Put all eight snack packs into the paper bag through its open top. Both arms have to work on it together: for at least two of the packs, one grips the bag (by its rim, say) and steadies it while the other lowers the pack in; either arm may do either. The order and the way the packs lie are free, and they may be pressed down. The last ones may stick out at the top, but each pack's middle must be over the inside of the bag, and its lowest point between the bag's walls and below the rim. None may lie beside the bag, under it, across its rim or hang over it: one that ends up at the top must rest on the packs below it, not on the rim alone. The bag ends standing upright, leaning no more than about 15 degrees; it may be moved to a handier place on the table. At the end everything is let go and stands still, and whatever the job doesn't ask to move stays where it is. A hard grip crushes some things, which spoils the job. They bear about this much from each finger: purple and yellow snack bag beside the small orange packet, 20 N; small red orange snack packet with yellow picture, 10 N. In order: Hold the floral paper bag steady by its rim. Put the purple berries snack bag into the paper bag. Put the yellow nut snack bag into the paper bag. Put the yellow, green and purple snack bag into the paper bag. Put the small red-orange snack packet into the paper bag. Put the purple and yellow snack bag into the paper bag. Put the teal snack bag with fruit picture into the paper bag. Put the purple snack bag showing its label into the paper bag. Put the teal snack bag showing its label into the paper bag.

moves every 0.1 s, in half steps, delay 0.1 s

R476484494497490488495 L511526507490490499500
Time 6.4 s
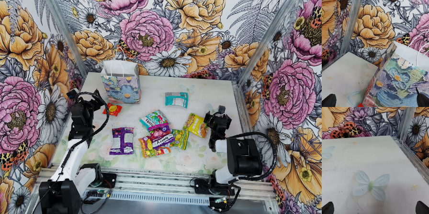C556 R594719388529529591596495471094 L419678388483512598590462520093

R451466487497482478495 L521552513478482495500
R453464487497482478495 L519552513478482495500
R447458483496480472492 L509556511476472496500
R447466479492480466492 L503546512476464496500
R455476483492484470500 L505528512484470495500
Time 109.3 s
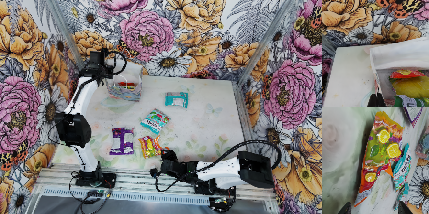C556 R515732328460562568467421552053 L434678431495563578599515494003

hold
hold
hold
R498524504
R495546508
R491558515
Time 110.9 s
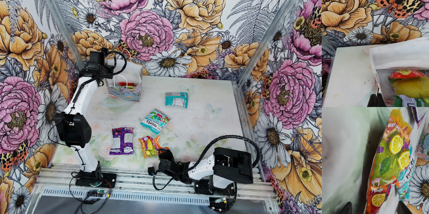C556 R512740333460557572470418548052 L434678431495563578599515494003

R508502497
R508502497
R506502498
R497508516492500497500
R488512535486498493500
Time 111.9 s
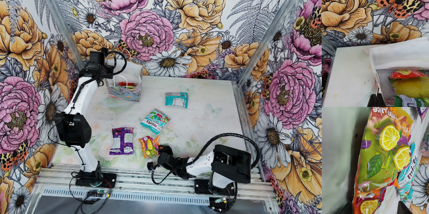C556 R511740339462560571471420552052 L434678431495563578599515494003

R479512515496492496500
R485508509496492496495
R488506505496492496495
R490498503496494496495
R490490503496496498495
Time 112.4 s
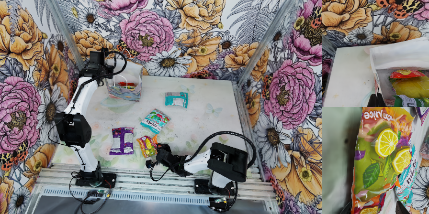C556 R509741341462561570469421553047 L434678431495563578599515493003

R490480501496496498495
R490472501498496500495
R488470503498496504495
R484476505500496504495
R482482505500496504495
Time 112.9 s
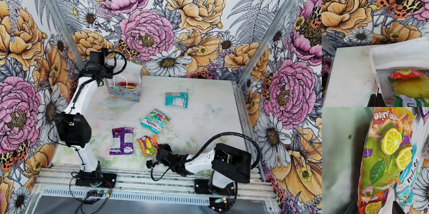C556 R510740340463563568467423554039 L434678431495563578599515493003

R482482505500496506495
R480480507500496506495
R480480507500496506495
R480480507503498508495
R486486505502498506495
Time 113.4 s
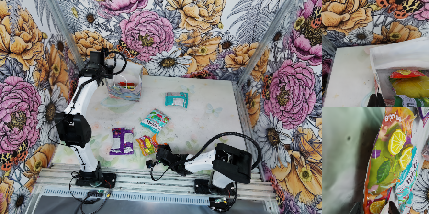C556 R509739341462564567466423554030 L434678431495563578599515493003

R492492503500500504495
R494494502500500504495
R494494502500500504495
R498496502500500502495
R498496500500500502495
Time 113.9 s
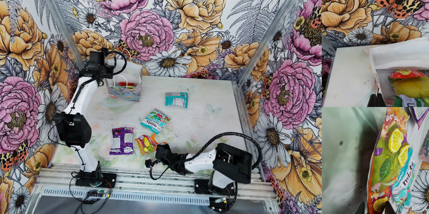C556 R508738341461563567467422554022 L434678431495563578599515493003

R498498500502500502495
R500498500502500502495
R500498500502500500495
R502502500500500500495
R502502500500500498495
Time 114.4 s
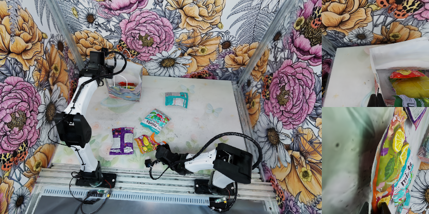C556 R507737341460562567468422553013 L434678431495563578599515493003

R504502500
R504504500
R504504500
R504504500
R504504500
R504504500
R504504500
R504504500
R504504500
R504504500
R504504498
R504504498
R504504498
R504504500
R504504500
R504504500
R504504498
R502504498
R502504500
R502502500
R506472496
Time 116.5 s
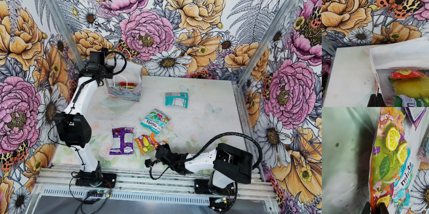C556 R507737341460562567468422553011 L434678431495563578599515493003

R507442491
R505436492
R508422493497502508500
R514418493495504512500
R518416493491504515500
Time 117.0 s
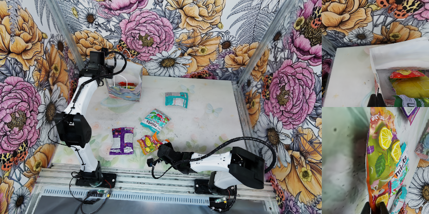C556 R512729340462565566465424555011 L434678431495563578599515493003

R526416492485506523500
R538424496480506525500
R550430493474506528500
R528448492479502523500
R521446489478500526500
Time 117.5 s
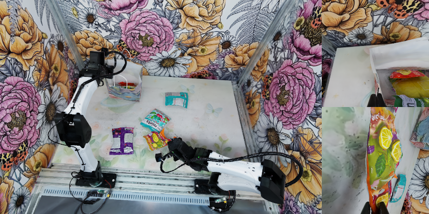C556 R522716339461567563475426563011 L434678431495563578599515493003

R523442488476500528500
R531430490474502532500
R530410496472504538500
R522406497469500540500
R508422495472496536500
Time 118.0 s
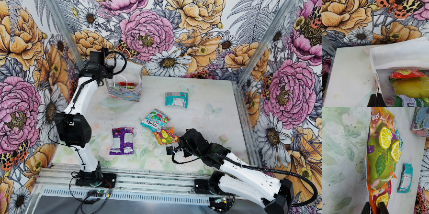C556 R533706339457571556488435575011 L434678431495563578599515493003

R492420497470492538500
R482414499469490540500
R476422502476490536500
R465418510480490535500 L517490479509498507498
R457426511476488536500 L535478458517500513498
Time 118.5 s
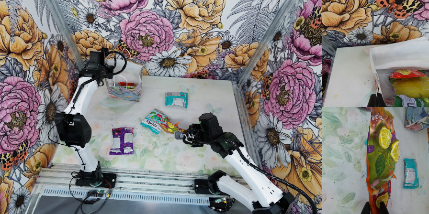C556 R538693342449573546504449586010 L434678431495562578599515494003

R457418517478492536500 L542472443521498517498
R456406527479496539500 L554468434524500523498
R453406523477496540500 L556468432526500524498
R453410523477496540500 L548472437526500522498
R455412523477498540500 L550474435526500524498
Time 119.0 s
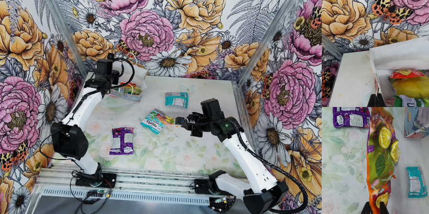C556 R534681348439571535511464593010 L443674421489550586596526497003

R455412523473498540500 L550476435526498524498
R457414521475498540500 L546478437526498522498
R456408525473500540500 L542482439526498522498
R456406525471500542500 L538486439526498522498
R457412521474498538500 L531488448521496519498
